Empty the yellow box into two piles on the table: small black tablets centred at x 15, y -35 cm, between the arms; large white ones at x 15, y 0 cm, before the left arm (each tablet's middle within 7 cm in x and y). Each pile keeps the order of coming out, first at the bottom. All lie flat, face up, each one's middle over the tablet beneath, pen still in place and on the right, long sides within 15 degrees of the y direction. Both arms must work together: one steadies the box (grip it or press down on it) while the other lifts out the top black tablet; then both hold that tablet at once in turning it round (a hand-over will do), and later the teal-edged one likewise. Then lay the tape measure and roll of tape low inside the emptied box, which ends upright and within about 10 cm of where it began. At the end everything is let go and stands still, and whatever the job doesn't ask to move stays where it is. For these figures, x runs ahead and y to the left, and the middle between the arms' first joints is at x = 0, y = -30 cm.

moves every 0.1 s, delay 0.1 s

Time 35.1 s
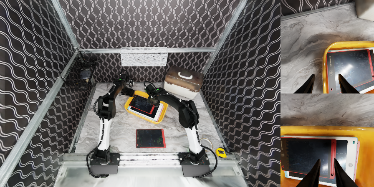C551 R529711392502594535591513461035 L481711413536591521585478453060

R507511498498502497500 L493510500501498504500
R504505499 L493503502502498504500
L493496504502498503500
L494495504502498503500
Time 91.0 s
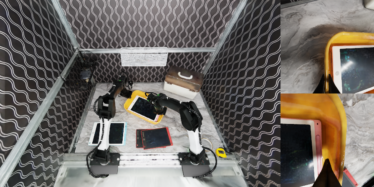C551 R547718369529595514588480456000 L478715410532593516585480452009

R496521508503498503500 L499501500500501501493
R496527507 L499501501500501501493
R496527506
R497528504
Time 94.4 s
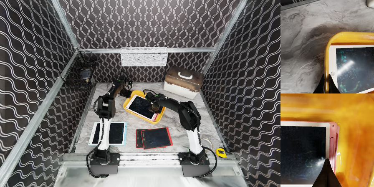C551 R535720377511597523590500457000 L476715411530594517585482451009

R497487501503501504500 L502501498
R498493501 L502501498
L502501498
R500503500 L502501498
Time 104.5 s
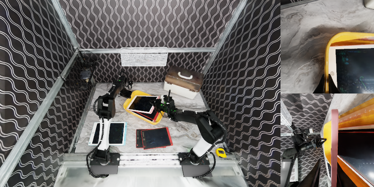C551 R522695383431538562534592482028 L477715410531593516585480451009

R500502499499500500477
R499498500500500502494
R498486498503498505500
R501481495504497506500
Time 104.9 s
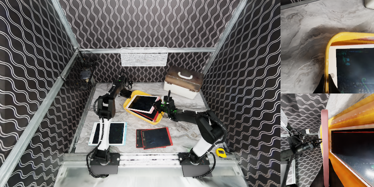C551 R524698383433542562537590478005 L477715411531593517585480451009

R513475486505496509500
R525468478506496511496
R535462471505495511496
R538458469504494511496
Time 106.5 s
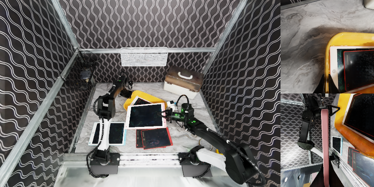C551 R528677345407523528524597501005 L478715410531593517585480451009

R429517497498511499496
R429515498499510499496
R430508501502508501496
R430501503504506503496
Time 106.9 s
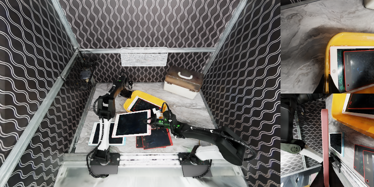C551 R504687337409531526531595496005 L478715410531593517585480451009

R433504505504505504496
R435510505503503503496
R437515504503502502496
R438518502502502501496
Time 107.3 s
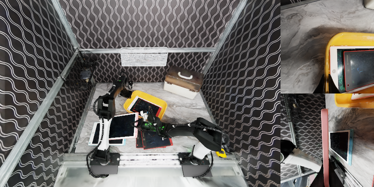C551 R482694335409533526533594497005 L478715410531593517585481451009

R444515501502502502496
R449514500502501503496
R462513500502501503496
R471513500502502504496
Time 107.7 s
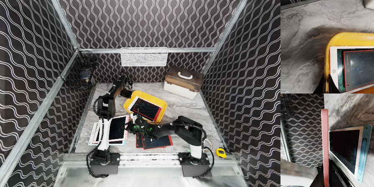C551 R465702334409534525534594498005 L478715410531593517585481451009

R480514499502502503496
R482514498501502503496
R485512498
R489512498501501501496
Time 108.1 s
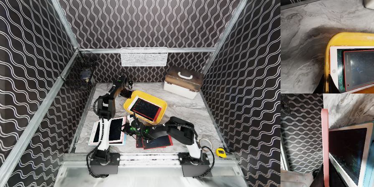C551 R460707333409533525533594499005 L478715410531593517585481451009

R493510499
R495508499
R496507499
R496507499
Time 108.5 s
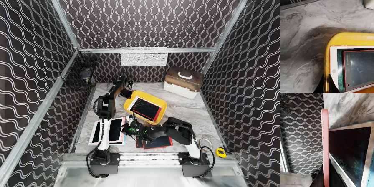C551 R459708333408531525532595499005 L478715410531593517585481451009

R496507499
R496507499
R497507499
R499506500
R500506501
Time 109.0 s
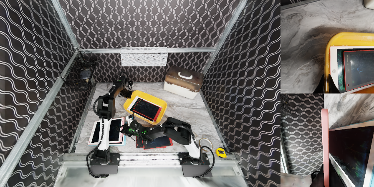C551 R457708333408531526531595499005 L478715410531593517585481451009

R501505501
R501505501
R502505500
R502505500
R503507500499501497531
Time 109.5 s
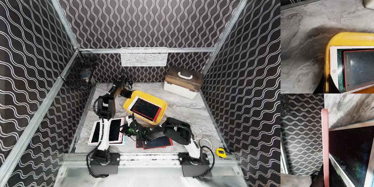C551 R457708333408530526531595499005 L478715410531593517585481451009

R504510500498501495531
R509514500496502491522
R513517500494502488500
R519521500492504482500
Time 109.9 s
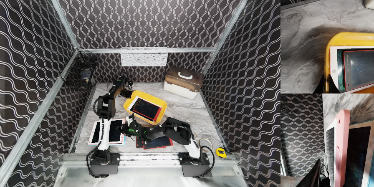C551 R458710333410534527535594498035 L478715410531593517585481451009

R524521500490505479500
R529517500489506477500
R531511500488506477500
R534505498489505476500
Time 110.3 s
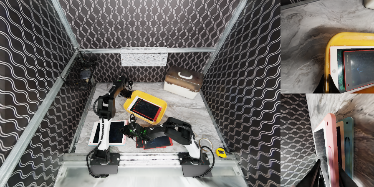C551 R463720333420553527553584490035 L478715410531593517585481451009

R537504496489504475500
R539492492490503475500
R540481491490502475500
R544462494492501479500
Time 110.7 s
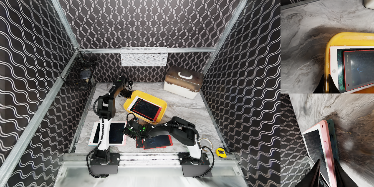C551 R470721331434571524569570482035 L478715410531593517585481451009

R550449496493501482500
R567450503495500483500
R583459509496500481500
R591479522498502477500
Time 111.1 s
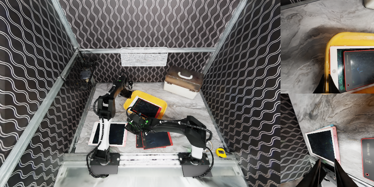C551 R479703333442578523576562480035 L478715410531593517585481451009

R592492530499503473500
R588503538499503470500
R586505543499504468500
R583502546498504469500
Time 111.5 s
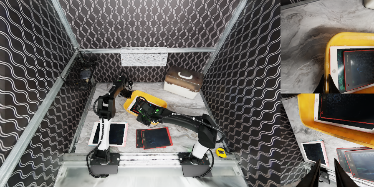C551 R501696347458586529584549476035 L478715410531593517585481451009

R582506546496504468500
R578514544493505469500
R574517542490505471500
R560524534489507478500
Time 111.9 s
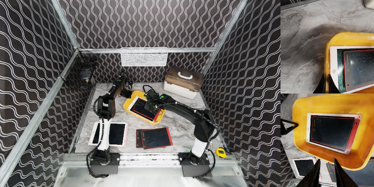C551 R520694369480591535590531470035 L478715410531593517585481451009

R548531527489509485500
R537543512488510491500
R528551505488511494500
R525550497489509496500
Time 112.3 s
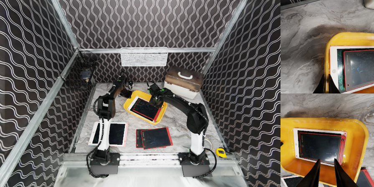C551 R531702382494594532590519460035 L478715410531593517585481451009

R526550490490507496500
R527541482489505496500
R525531480490504496500
R518520482491503497500
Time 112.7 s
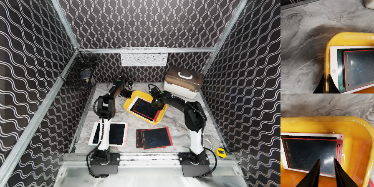C551 R536713383498596528588515455035 L478715410531593517585481451009

R515514483492503497500
R513510484492502498500
R513510484492502498500
R514511483492502497500
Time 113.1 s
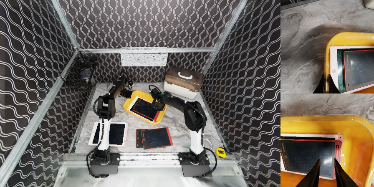C551 R537715382498596528588515455035 L478715410531593517585481451009

R514511483492502497500
R512508484492502498500
R508504488494502499500
R505501492496501499500
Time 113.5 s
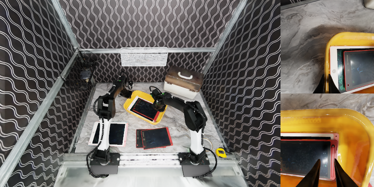C551 R539718380500597524588511453035 L478715410531593517585481451009

R502500494
R501499497
hold
R499498500
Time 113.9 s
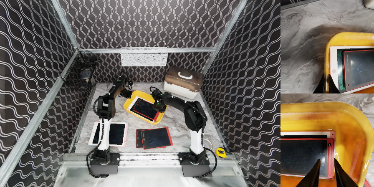C551 R540718378501598521587509452035 L478715410531593517585481451009

R499498501
R499498501
R499498501
R499498501
R499498501
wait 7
R502499500501499501500
R504500499501498501500
R503507498500498499500
R501513501
R501520498498499499500
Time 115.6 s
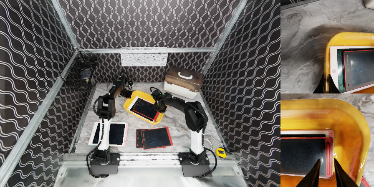C551 R541718377501598521588509452035 L478715410531593517585481451009

R503528492495499499500
R504526492495499499500
R503522494496499499500
R499517499497499499500
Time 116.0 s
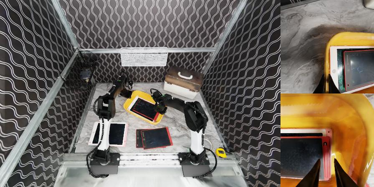C551 R542721375502598519588508452035 L478715410531593517585481451009

R497514502
R486513508498500501500
R475512514499500502500
R466510519500500503500 L501500499
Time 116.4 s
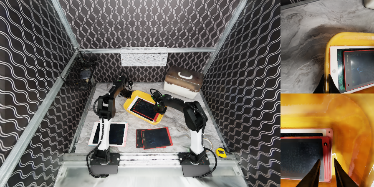C551 R541722377501598519587508452035 L478715410531593517585481451009

R462509519501499503500 L502501499499500499493
R460509517500499504500 L503501497
R461509516500499504500 L505501496
R461510517501499506500 L506502496499501499493
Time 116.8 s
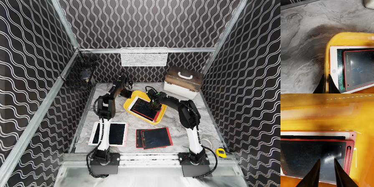C551 R529721384496597524587515454035 L478715410531593517585481451009

R460511517502498508500 L508502494
R472520505500498510500 L509502493
R484529495499498511500 L511503492498501499493
R493529491498499508500 L512503491497501498493
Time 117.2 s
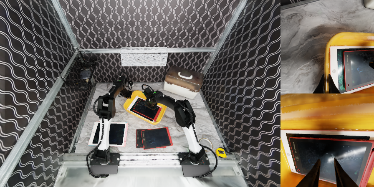C551 R520721388489596527587522455035 L478715410531593517585481451009

R500500500500500500500 L500500500500500500493
R500500500
hold
R500504502
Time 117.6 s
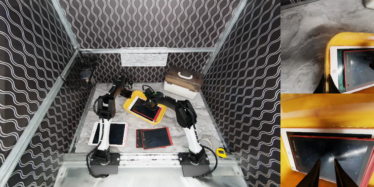C551 R520721387487596527586524456035 L478715410531593517585481451009

R500505502
R499504503
R499504503
R500506502
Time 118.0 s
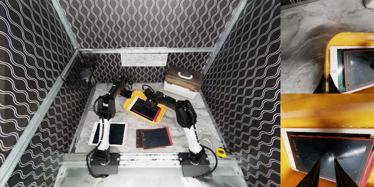C551 R520720387487596527586524456035 L478715410531593517585481451009

R501508501
R501508500
R500505500
hold
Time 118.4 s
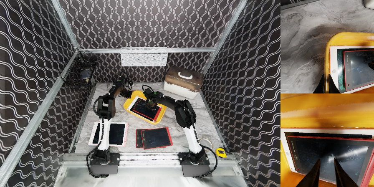C551 R520721388488596526587523455035 L478715410531593517585481451009

hold
hold
R504497497498500498535
R508494494497500497535
R519490488495500492519
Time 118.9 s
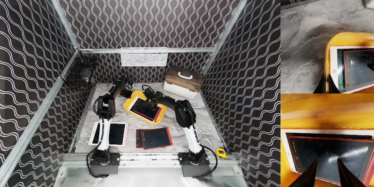C551 R520721388488596527587523455060 L478715410531593517585481451009

R529486483493500488500
R537482482494501487500
R540479483495500487500
R538484485497500490500
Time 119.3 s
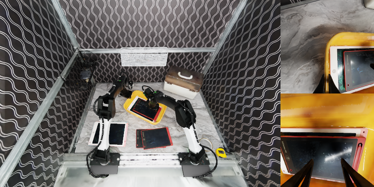C551 R526720384498598521588511454069 L478715410531593517585481451009

R535487488499500493500
R528493488500500496500
R521496489499500498500
R513494492
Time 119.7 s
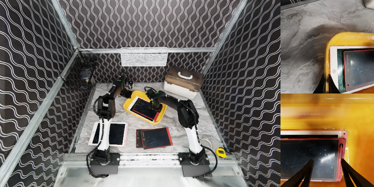C551 R534721381506598517588503453069 L478715410531593517585481451009

R508489498
R505486500503499502500
R505486500503499502500
R505486499
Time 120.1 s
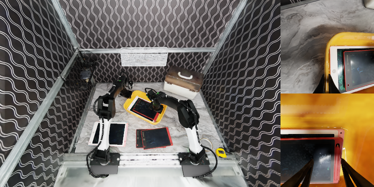C551 R535722380507598516588501453069 L478715410531593517585481451009

R506486499
R504487500
R503492500
R501499499
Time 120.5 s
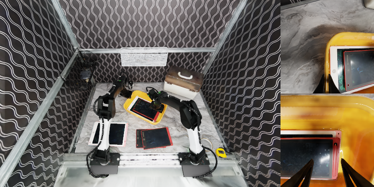C551 R537718380506598519588504453069 L478715410531593517585481451009

R501504497
R500504498
R500503499
hold
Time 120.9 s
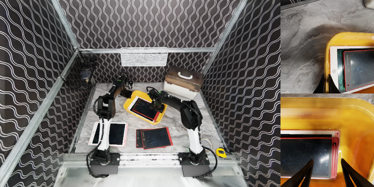C551 R537718379506598519589504454069 L478715410531594517585481451009

hold
R500507502
R501512504499500499500
R501519501
R501527497496501500500
R502530493494501499500
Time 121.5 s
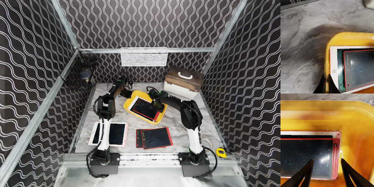C551 R537719380505598520589505454069 L478715410531594517585481451009

R502529491493501499500
R501522493494500499500
R500518494495500500500
R500516495496501500500
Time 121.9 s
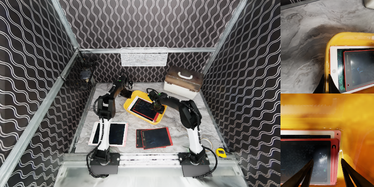C551 R538723379506598518589503454069 L478715410531594517585481451009

R499516495496501500500
R499516495496500500500
R499516495496500500500
R500515495496500500500
R500515495496500500500
R496513499499500504465
R492511504503500507465
R486510506502500505480
